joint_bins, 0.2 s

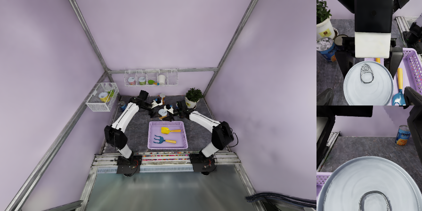R joints 28 93 68 -12 -56 -33, 303 14 222, 1 94 -35, 100 -1 0, 74. L joints -22 95 95 -60 52 53, 304 42 281, -2 -85 -53, -100 1 2, 89. Camera -121 59 877, 63 -1 -77, -2 -100 -1

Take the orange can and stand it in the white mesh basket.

128 128 127 128 128 128 173 125 128 123 137 126 124 255
